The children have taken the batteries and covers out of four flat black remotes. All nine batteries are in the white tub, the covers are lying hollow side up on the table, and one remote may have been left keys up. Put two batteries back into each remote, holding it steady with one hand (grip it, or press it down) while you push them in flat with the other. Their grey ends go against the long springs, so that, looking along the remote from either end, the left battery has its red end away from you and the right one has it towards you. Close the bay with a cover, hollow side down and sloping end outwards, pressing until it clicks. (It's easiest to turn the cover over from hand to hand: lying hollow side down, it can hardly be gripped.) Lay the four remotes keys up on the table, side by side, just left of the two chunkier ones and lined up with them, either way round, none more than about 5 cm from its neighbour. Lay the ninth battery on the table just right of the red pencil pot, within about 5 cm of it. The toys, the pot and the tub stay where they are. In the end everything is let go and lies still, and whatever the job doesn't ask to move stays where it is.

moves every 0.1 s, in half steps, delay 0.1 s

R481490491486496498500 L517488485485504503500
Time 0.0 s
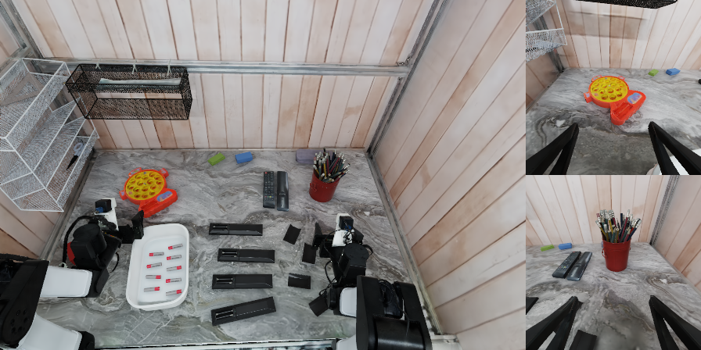C550 R563694364500522598600501499094 L405695371503527596600494498094

R463478480472494496500 L535474470469508505500
R451464474461492494500 L549458459459512508500
R446468470452492493500 L554458455451514511500
R450506462435494493500 L548494444436512515500
R452534451427494492500 L545522432425512516500
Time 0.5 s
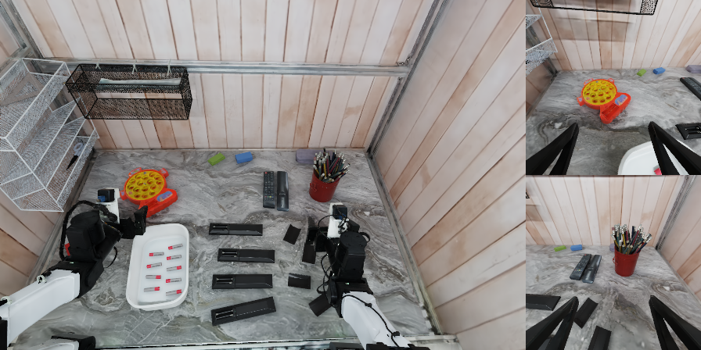C550 R553681362494532594600498507094 L415682367511540591599496490094

R454534444426496490500 L541522425424512519500
R457520442431496491500 L539508422429512518500
R457504442436496490500 L540496419431512518500
R459496441437498492500 L537492418433510517500
R459498441437498492500 L537496418431510518500
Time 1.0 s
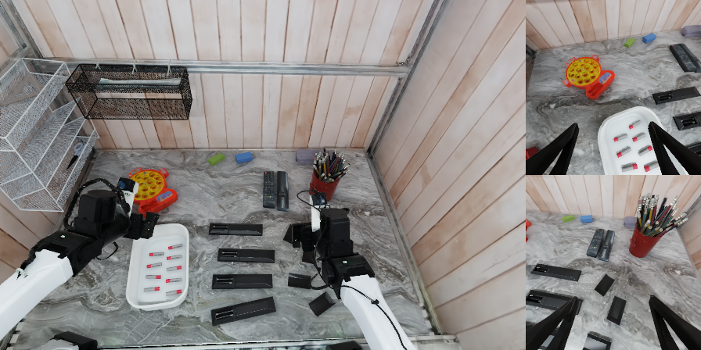C550 R542679356490562578599497515094 L425677359515568572598499481094

R459500438438498491500 L533498416431508518500
R479508448452502493500 L515504429448504514500
R483506450457502492500 L509502431453504514500
R487502452460502492500 L509500434457504512500
R478492459462500493500 L517490443458506511500
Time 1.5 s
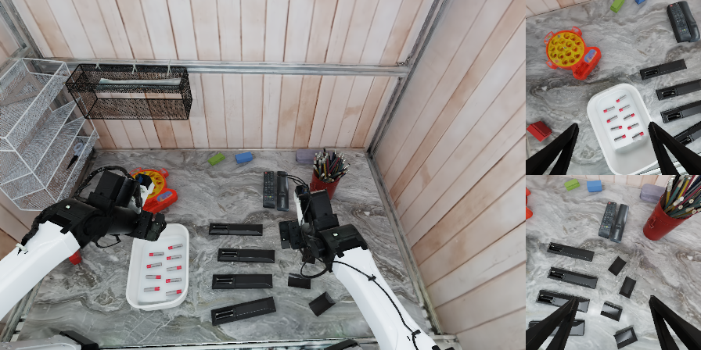C550 R534677349490581557598498521094 L432674350513587547597499474094

R483492467472500496500 L513492453469504508500
R490496466474502495500 L502500462475500506500
R492498466476502495500 L495506466482500506500
R489494471478502497500 L495506476487500502500
R489492476480502497500 L500502483491500502500
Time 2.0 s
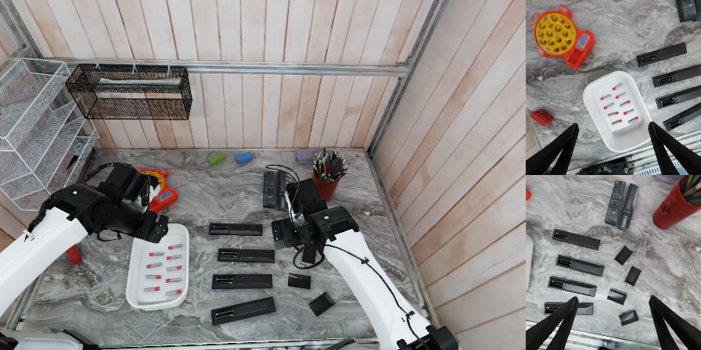C550 R530675345491589545597498523094 L434672345510593535596500472094

R491494477480502497500 L499500486493500500500
R489494476480500497500 L501500487493500500500
R488494477480500497500 L500500490
R492496479484500499500 L502500493
R496498481487500499500 L502500496
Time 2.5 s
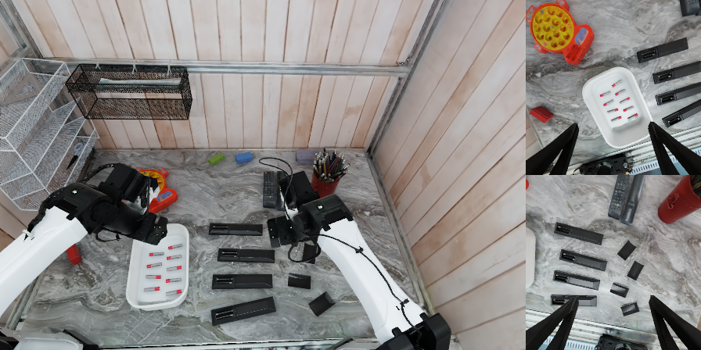C550 R527673344492593537597498525094 L434672344510594532596500472094

R499500481490502500500
R498500484493502500500
R496498488493502500500
R497498490
R498498491
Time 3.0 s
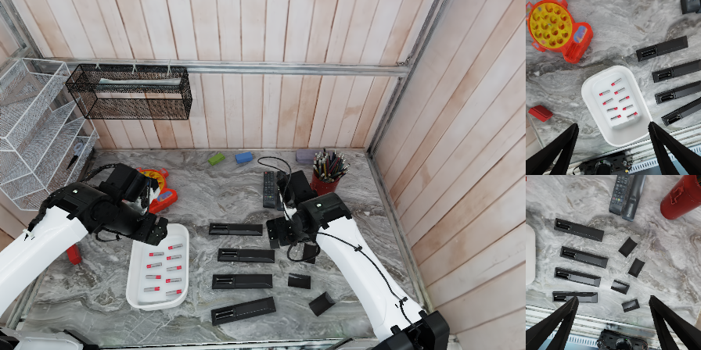C550 R527672342493594534597499524094 L434672343510594531596499472094

R500500493
R499502496
hold
hold
hold
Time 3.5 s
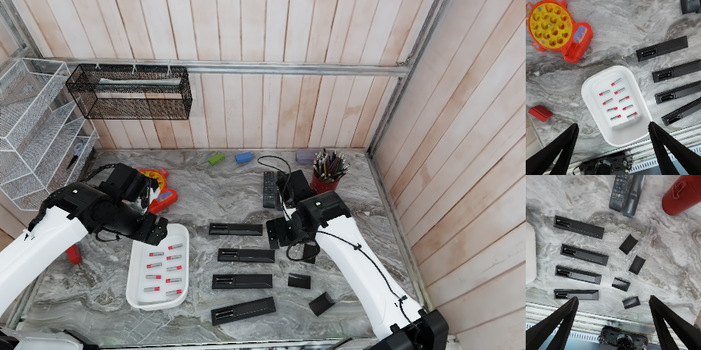C550 R527673341493594532597499524094 L434672343510594531596499472094

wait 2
R489514513501484504500 L497522480491488502500
R479528525500468507500 L496542458481476501500
R479526525500470507500 L496544458481476504500
R475536531502462509500 L490558443475470506460
R471542531502456513500 L485564436472464509460
R479536525503462510500 L482556446474470509460
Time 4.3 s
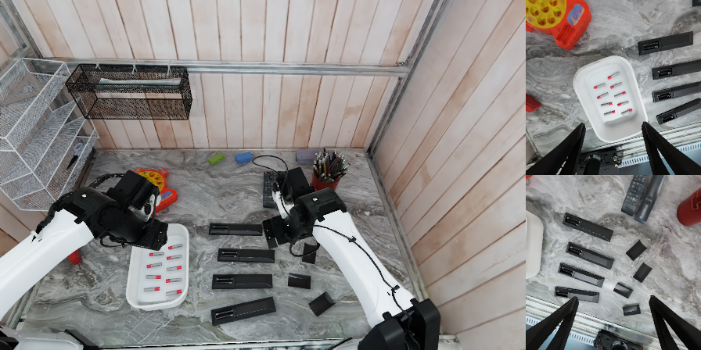C550 R523676345483594529592504539094 L436678337507597523599496484055

R474540529504458512500 L480538463482432499471
R468540531506452515500 L481520481487394489480
R463548537509446518500 L483518483489362481494
R462554540510442520500 L484516485489346478500
R460552540513440521465 L482516486488338477500
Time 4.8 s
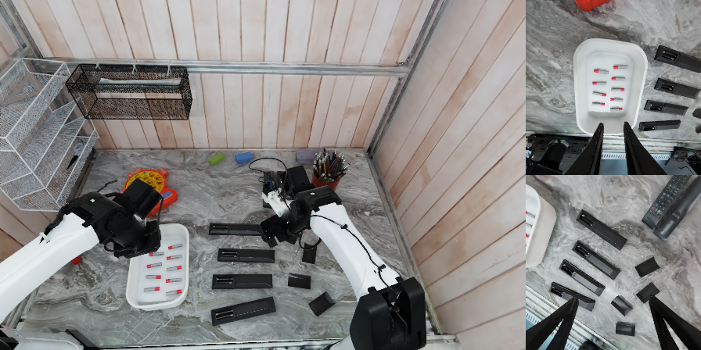C550 R519683351471592524580510558094 L436681334506598519594488533027

R457546539517440523465 L482516486488336477500
R456544538518440524481 L480538463482366489500
R457544536519442526500 L479560441474398502500
R469530525515456521500 L478558444474436509500
R469526525517456523500 L478560437473450515500
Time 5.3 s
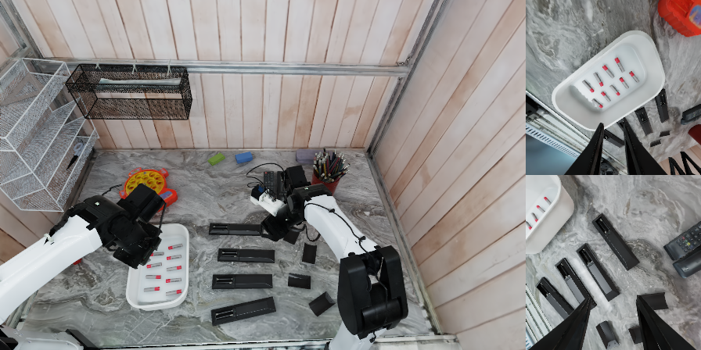C550 R512694358454587516557515581060 L436684331503599515540485591027

R466524528521454525500 L477562432473454517500
R473518525518464521500 L477556438475466516500
R471522529519462523500 L475538456481476514500
R468520534522458526500 L477520472488486511500
R473514527519466523500 L478514474490492510500
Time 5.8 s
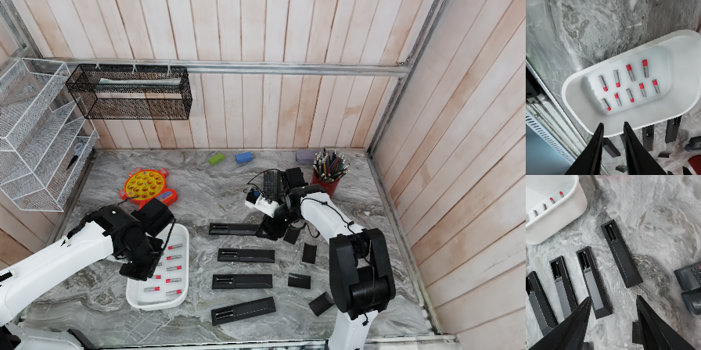C550 R508700362443581511536514592060 L436691325498600505520495598027

R473518525519466523500 L478514474490496510500
R475512521519468523500 L477514475490498510500
R475512523518468524500 L481512477490498510500
R482510516514476519500 L484506485493500508500
R486508511513478518500 L488502491496500505500
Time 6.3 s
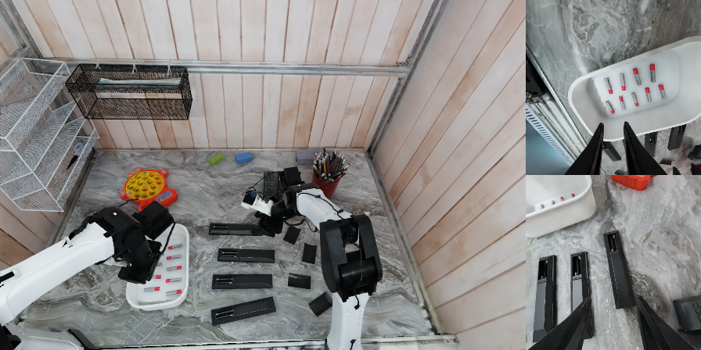C550 R503706368433574506517507598060 L434693322495600502517499598027

R486504508513480518500 L494502495
R487504509510482517500 L496502498
R490508510509482516500
R492508509509484516500
R492508509509484516500
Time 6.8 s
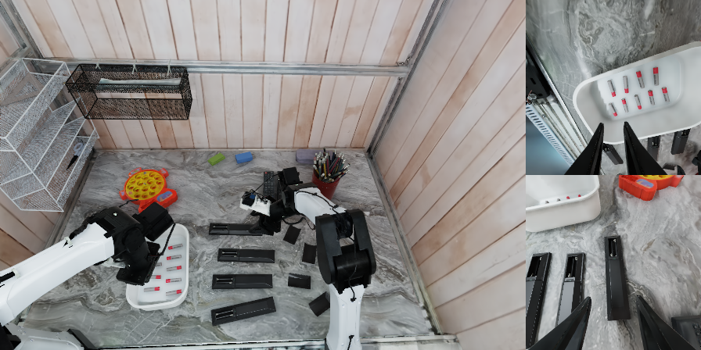C550 R501707370429570504508503600060 L434693322493600501517501598027

R491506504506486515500
R494502502505490514500
R497498500503492510500
R499496498502494509500
R500498497500496510500
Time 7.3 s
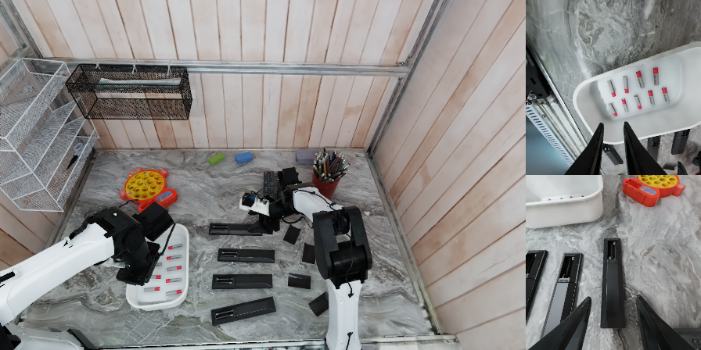C550 R499708372426567502502499600060 L434693322493600501517501598027

R501500494499496508500
R502502493498498507500
R502504493496498505500
R501504494
R500504493
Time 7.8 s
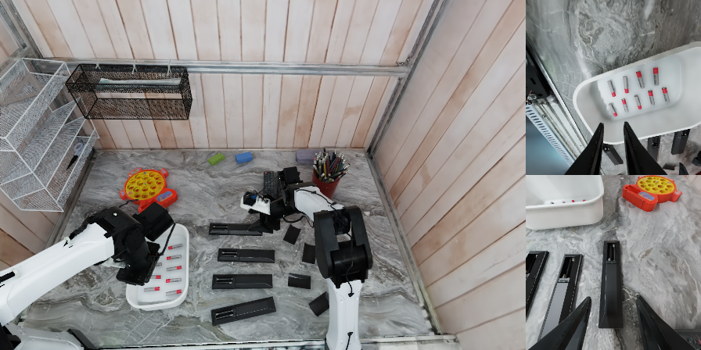C550 R499708372424565502501498600060 L434693322493600501517501598027

R501504494
R501502494
R502502496
R502502496
R502502496
R502502496
R502502496
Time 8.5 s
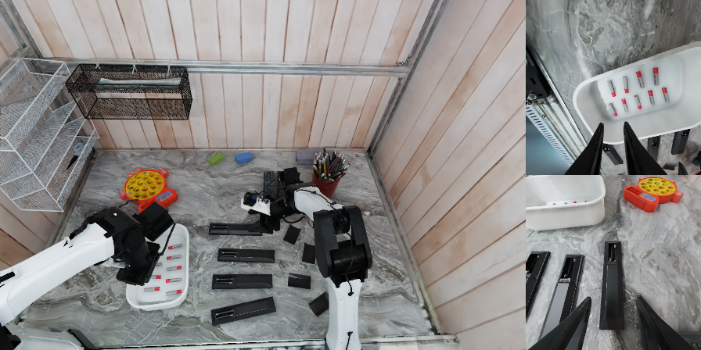C550 R499708371423564501501499600060 L434693322493600501517501598027

hold
hold
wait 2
R500514503
R500528503
R501536504
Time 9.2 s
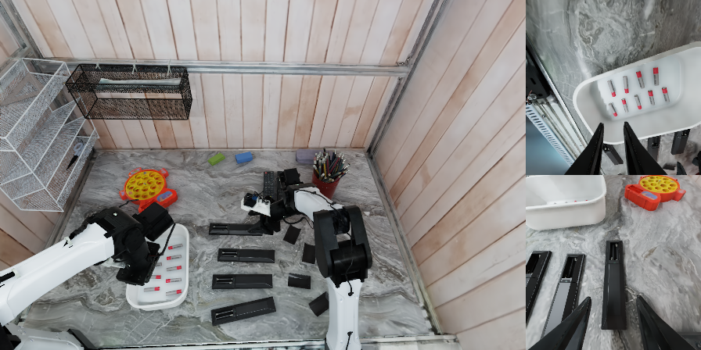C550 R499709371423564500501501600060 L434693322493600501517501598027

R499532506
R499528508
R498522511506500501500
R498522511506500501500
R499526508
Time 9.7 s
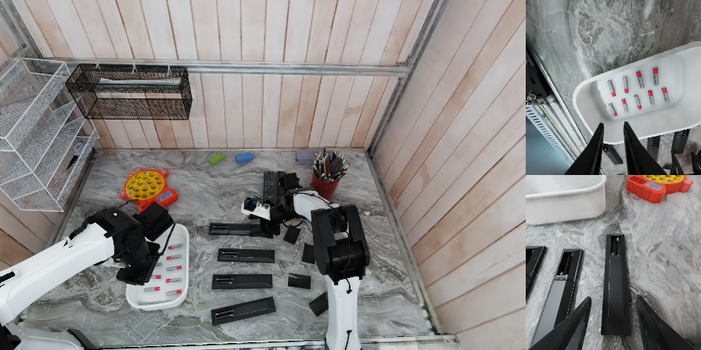C550 R499714370424565500501501600060 L434693322493600501517501598027

R499522508
R499520508
R499520508
R498516507
R498512507
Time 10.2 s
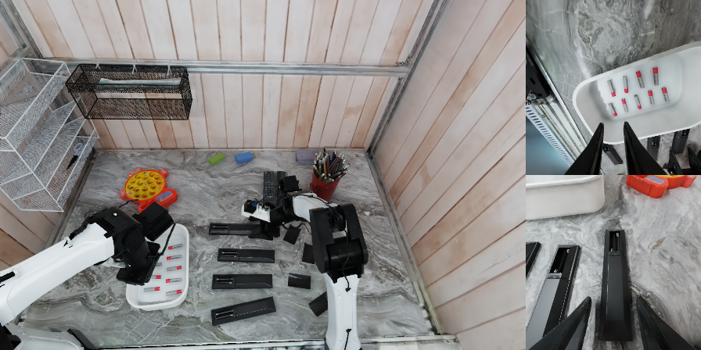C550 R499717370424564500501501600060 L434693322493600501517500598027

R498508507
R498506507
R498506507
R498506507
R499506506
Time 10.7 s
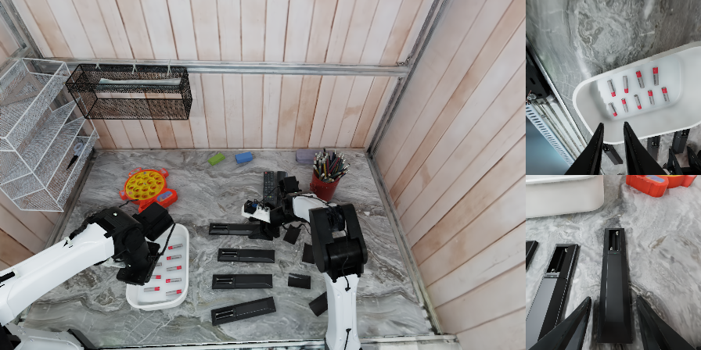C550 R499718371423564500501500600060 L434693322493600501517500598027

R500504503
hold
hold
hold
hold
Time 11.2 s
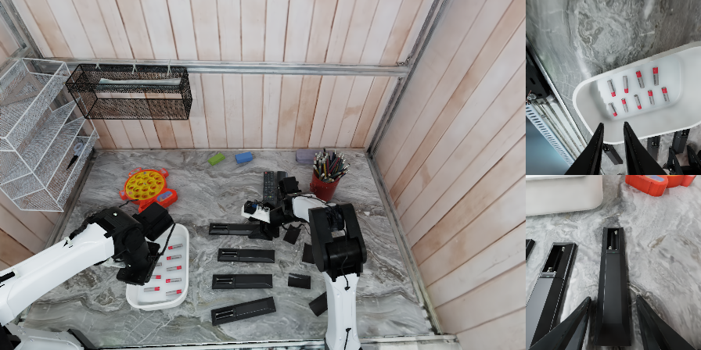C550 R499718371423564501501500600060 L434693322493600501517500598027

hold
R500498500500500500468
R500500500500500500468
R500500500500500500483
R500500500500500500488
R500500500500500500488
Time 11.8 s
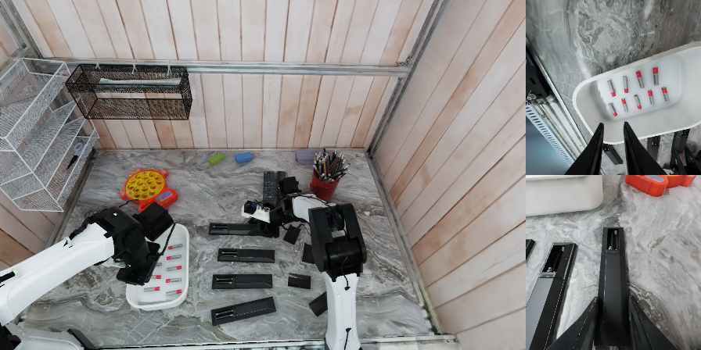C550 R499718371423564501501500600040 L434693322493600501517500598027

R500498500502500499488
R500478500
R500456500
R500442500
R501428502
R470424507506512501490
R441422514510524500490
R439434515510526500490
R423454517508532501490
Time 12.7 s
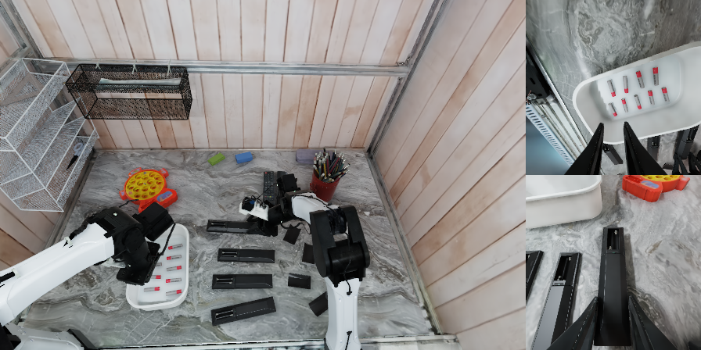C550 R496713370424565503506502600040 L434693322493600501517500598027

R420468527508540501490
R435474533508542501490
R436472537511540504490
R442466545515538507490
R447468546518536507490
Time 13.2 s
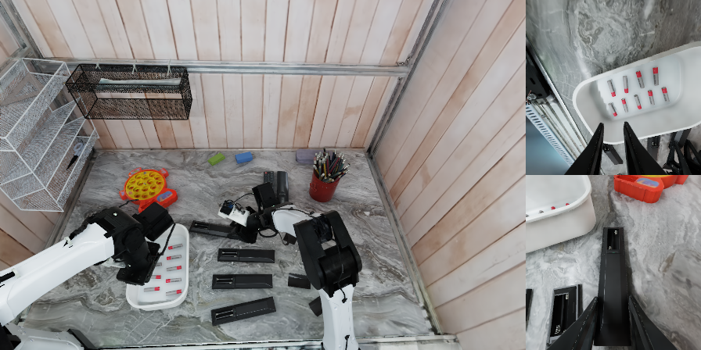C550 R482716368428568514523505597040 L434693322493600501517500598027

R452470543516532508490
R466470538516526508490
R479476535515518507490
R489486533514514505490
R491490529512510506490
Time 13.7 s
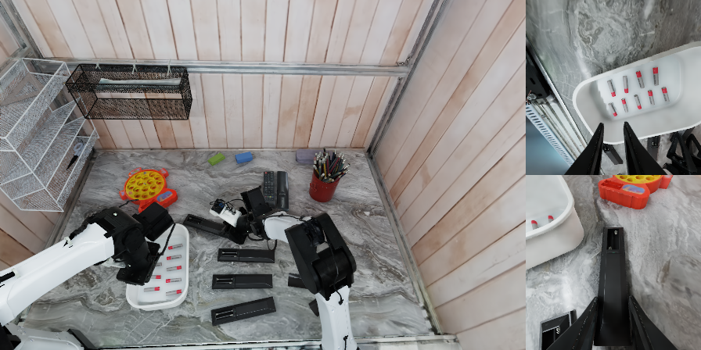C550 R477716370429567523533503594040 L434693322493600501517500598027

R491496524511508504490
R491502522511506504490
R491500522511506504490
R493502520510506503490
R494498519508506504490
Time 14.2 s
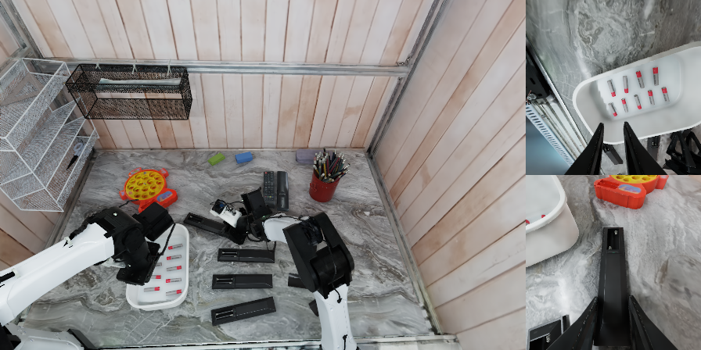C550 R476718371429566525535501594040 L434693322493600501517500598027

R495498516507506502490
R495496514506506501490
R495496514506506501490
R495496514506506501490
R495496514506506501490
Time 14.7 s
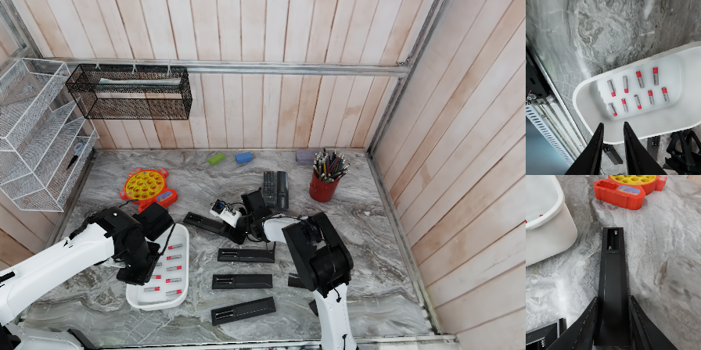C550 R476718372429565526535500594040 L434693322493600501517500598027

R497496512506504501490
R497494510
R498494507
R498494504
R497496502
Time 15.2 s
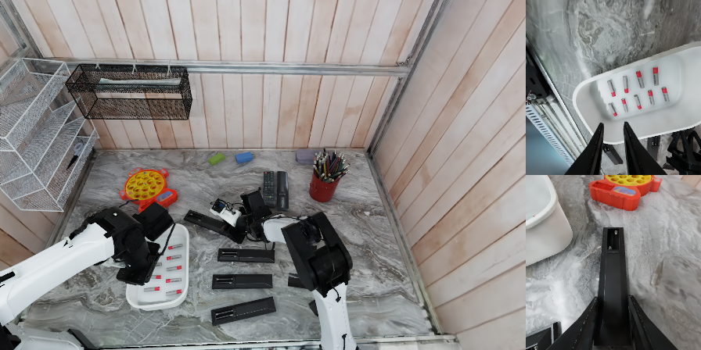C550 R476718373429565529537499593040 L434693322493600501517500598027

R497496502
R497496500
R498496501
R498496501
R497496500
R497496500
R497496500
R498496501
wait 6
L493524500
L484550499
L479568498
L479570508505498496500
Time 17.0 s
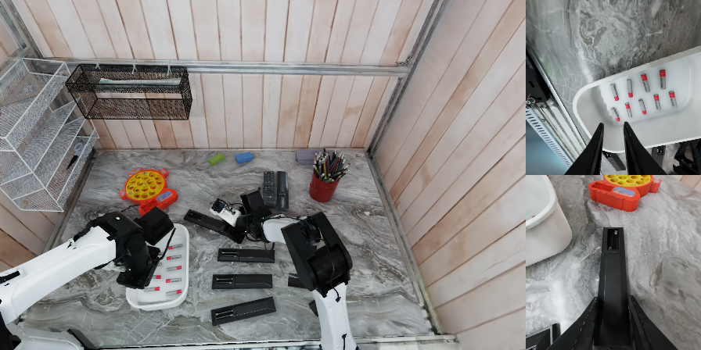C550 R476718373429564529537498593040 L432699320492600498518503598027

L490542517508498494500
L501538522510500493500
L508534521509502496500
L505542514506502495500
L504540512
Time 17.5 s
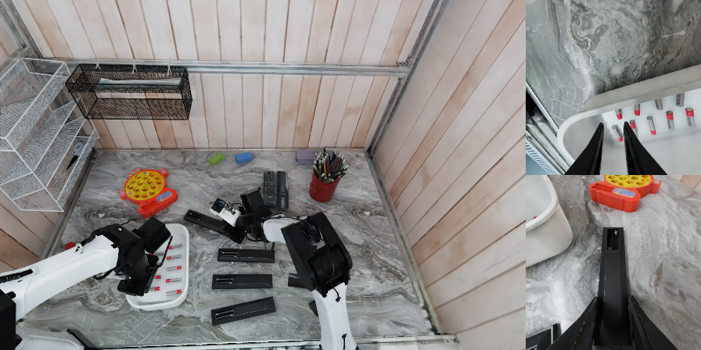C550 R476718373429564529537498593040 L429709320492600499517502599027

L505532514
L505520514
L504516512
L503516510
L500518507
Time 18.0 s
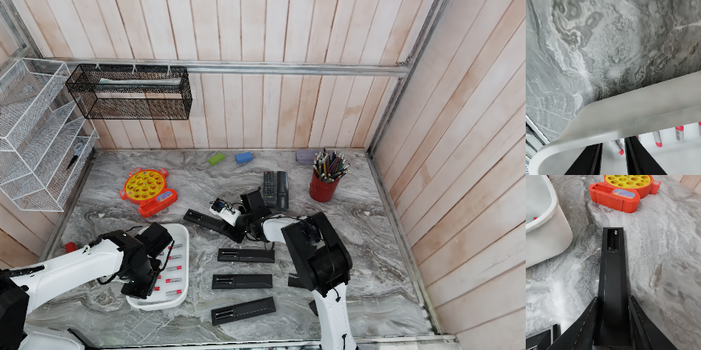C550 R476718373429564529537498593040 L430715320493600500517501599027

L500520507
L500518507
L500512507
L500506507
L499502506
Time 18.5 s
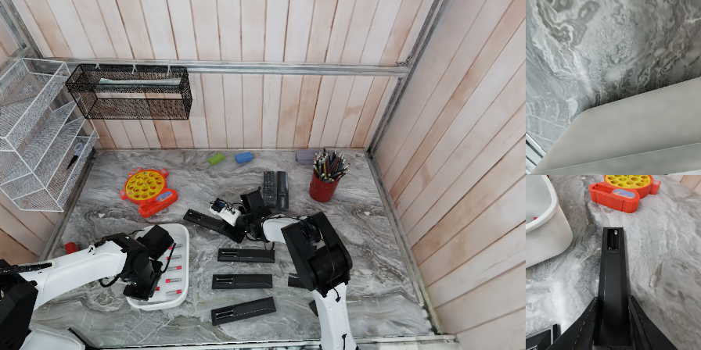C550 R476718373429564529537498593040 L430718321493600501517501599027

L499502506
L498502504
L497502502
hold
hold
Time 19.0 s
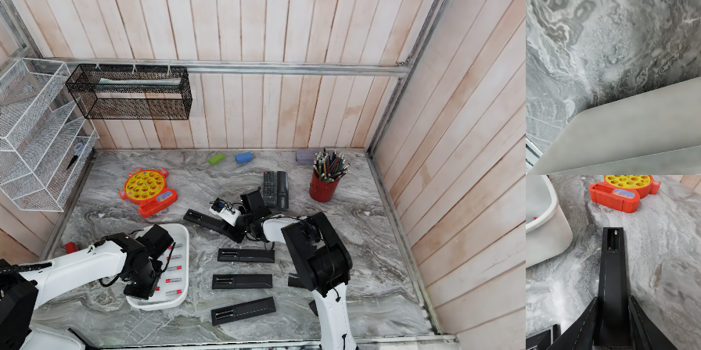C550 R476718373429564529537498593040 L430718321494600501517500599027

hold
hold
L500500500498500501473
L500500500498500501473
L500500500500500500490
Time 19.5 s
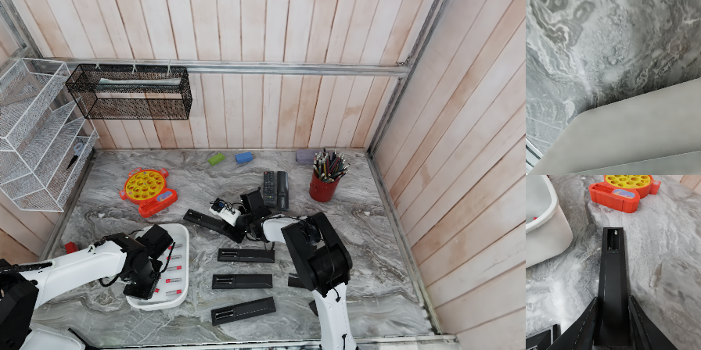C550 R476718373429564529537498593040 L430718321493600501517501598009

L501496502500500500491
L501496502500500500491
L501496502500500500491
L501474502
L501454502
L501440502
L501438502
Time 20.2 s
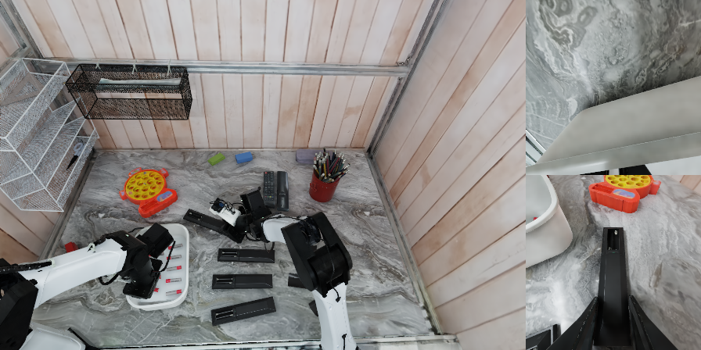C550 R476718373429564529537498593040 L430714322494600501517500598009

L498426494501500502491
L496416491501502504491
L496402491502504506491
L493426490500502507491
L489428486499504508491
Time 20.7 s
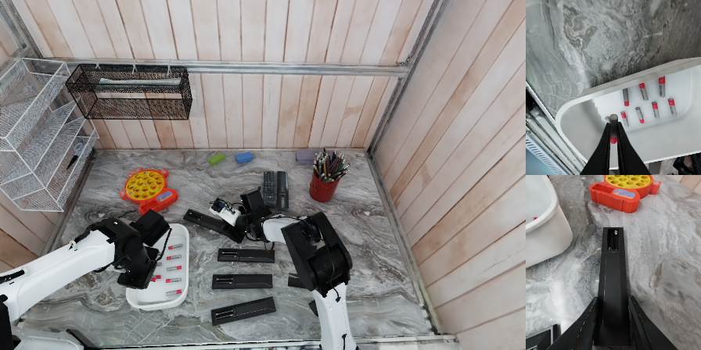C550 R476718373429564529537498593040 L431701323495600503517498598009

L487424482498506511491
L491406487501506512491
L491424492503506510491
L496436508501506512491
L501444524499506513491
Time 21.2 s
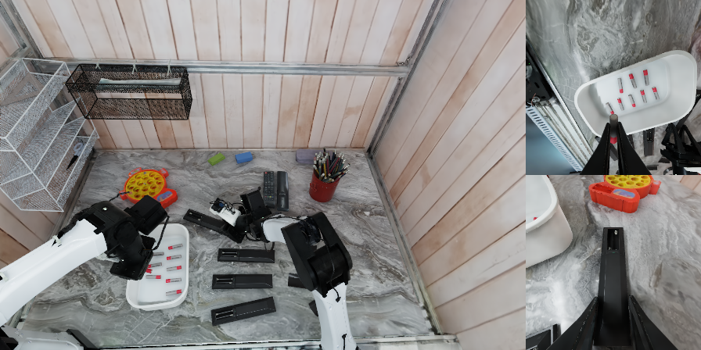C550 R476718373429564529537498593040 L431687324492600504520498598009

L508446538502508513491
L513474555504508512491
L513502558502508513491
L517518570502508513491
L513514555503508510491
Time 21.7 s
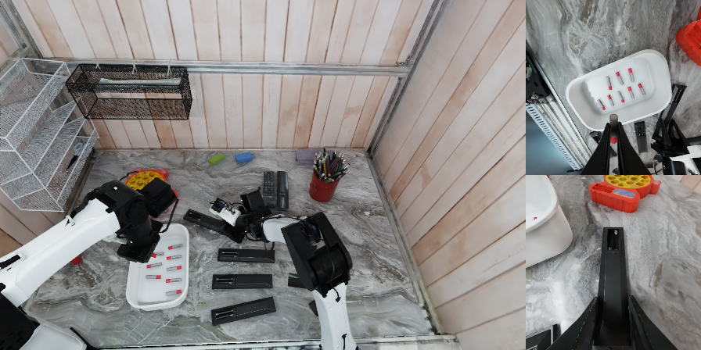C550 R476718373429564529537498593040 L435683334487599503524500597009

L519510566508506507491
L520510575510506507491
L526516590510506507491
L517514570510506507491
L517514570510506507491
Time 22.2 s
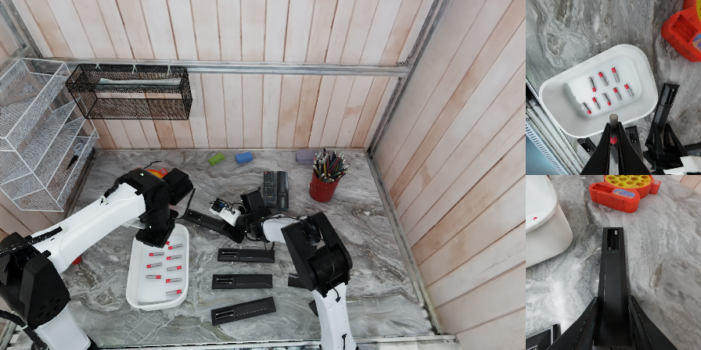C550 R476718373429564529537498593040 L440687345484599504527501596009

L517512574510506507491
L525516591510506507491
L517516570509506508491
L514516567509506508491
L518512571509506508491
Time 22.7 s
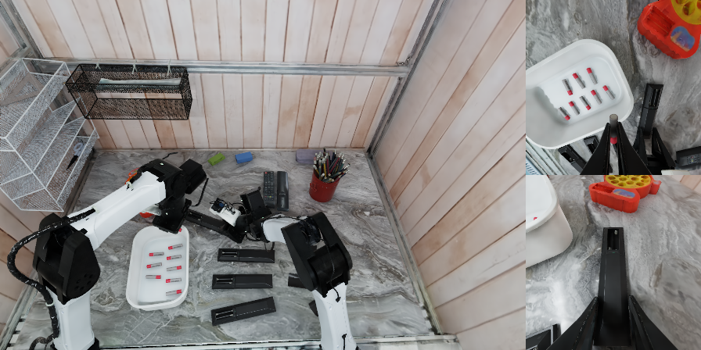C550 R476718373429564529537498593040 L445692357481598506530500596009

L522514588509506508491
L512514563506504511491
L506520555504506512491
L507518557502506513491
L516520575504506512491
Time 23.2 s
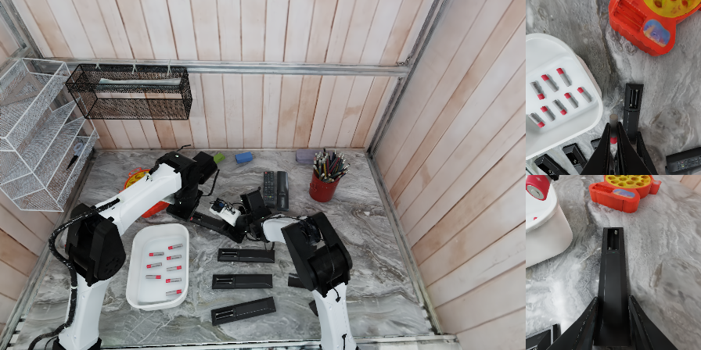C550 R476718373429564529537498593040 L450696371480597510532497595009

L507518557504504512491
L497532532499504513491
L489536516498504514491
L494538522501504512491
L496538525504504509491
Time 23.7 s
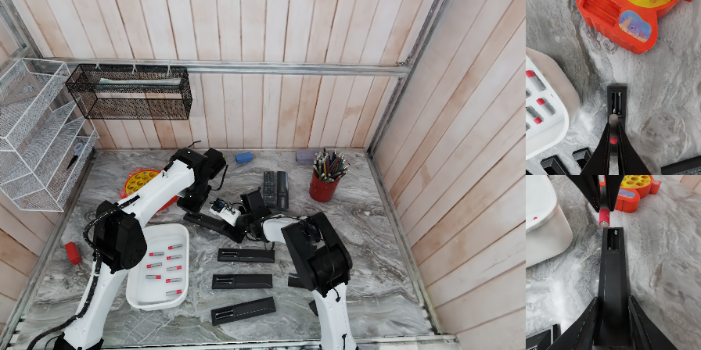C550 R476718373429564529537498593040 L453703380477597510535499594009

L500532527506504508491
L500524527508502507491
L499516523508502507491
L499514518508502504491
L497512517508502504491
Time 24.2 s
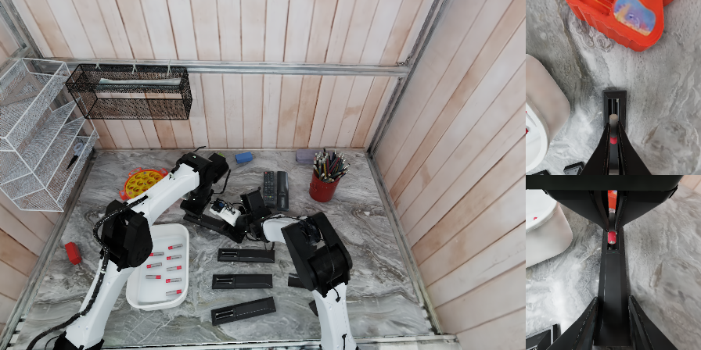C550 R476718373429564529537498593040 L454709381475596510536500593009

L498516514508502504491
L496516511506500505491
L496516511506500505491
L496508511506500505491
L496506511506500505491
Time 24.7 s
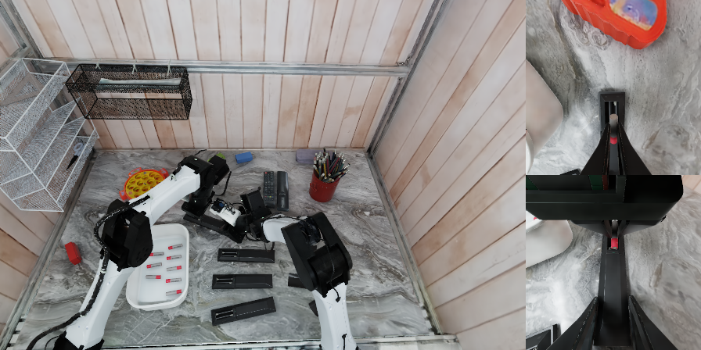C550 R476718373429564529537498593040 L454712382475596511537499593009

L494504509506500505491
L493504508504500505491
L493502508504500505491
L495500506504500505491
L495500506504500505491
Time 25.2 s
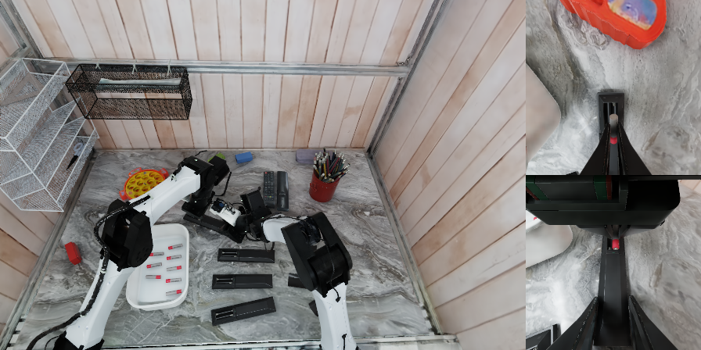C550 R476718373429564529537498593040 L454712383475596512537498593009

L496500505
L498502504
hold
hold
hold
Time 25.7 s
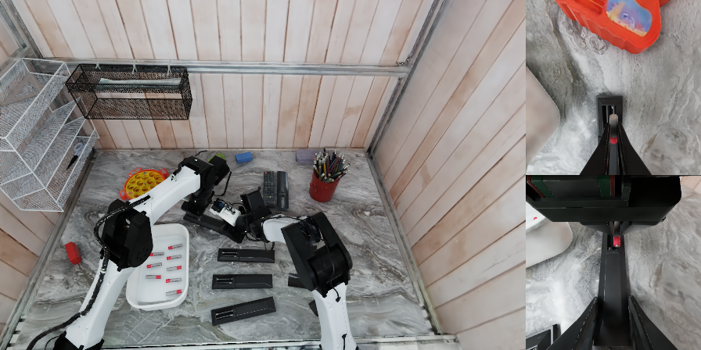C550 R476718373429564529537498593040 L453712383473595513537497593009

hold
hold
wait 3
L492498506
L484496509
L481496511
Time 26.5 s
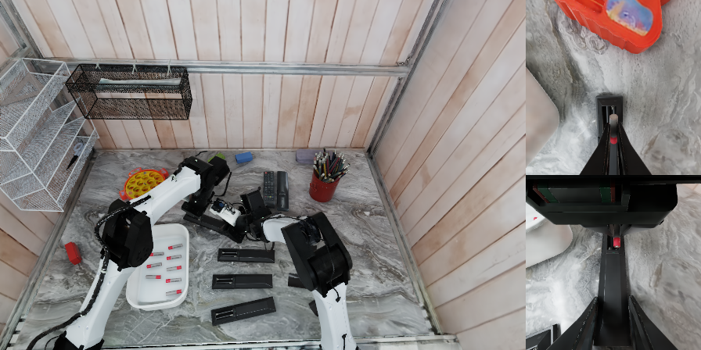C550 R476718373429564529537498593040 L453712383473595513537498593009

L484500509
L491502504499502498491
L502506499
L505510494496504501491
L506512491496502501491
